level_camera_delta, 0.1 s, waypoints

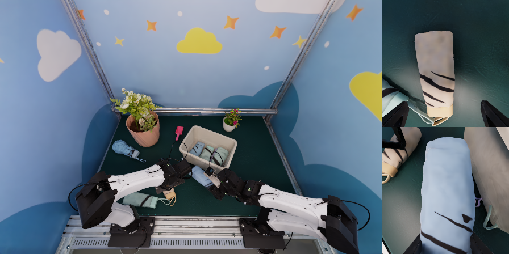R 114 785 306, -50 75 43, 64 -1 77, 45. L -104 804 321, -13 95 28, 91 0 42, 92. Camera 882, 1 75 66, 100 -1 0

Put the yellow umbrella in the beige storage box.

R500500500500500500455 L488501498504497503501
